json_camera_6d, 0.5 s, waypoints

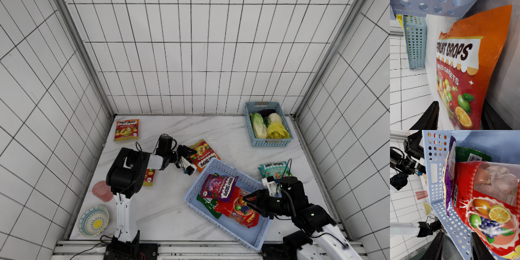R 206 278 767, -72 12 68, 53 72 44, 36. L -10 133 1014, 80 3 60, -37 81 45, 46. Camera 890, 0 -65 -76
{"right": {"position": [0.206, 0.278, 0.767], "rotation": [0.438, -0.681, 0.587, 0.533, 0.723, 0.440], "gripper": 0.036}, "left": {"position": [-0.010, 0.133, 1.014], "rotation": [0.472, 0.579, -0.665, -0.369, 0.814, 0.448], "gripper": 0.046}}

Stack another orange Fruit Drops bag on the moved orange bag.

{"right": {"position": [0.206, 0.278, 0.768], "rotation": [0.438, -0.681, 0.587, 0.533, 0.723, 0.440], "gripper": 0.036}, "left": {"position": [-0.011, 0.131, 1.012], "rotation": [0.471, 0.578, -0.666, -0.370, 0.815, 0.446], "gripper": 0.000}}
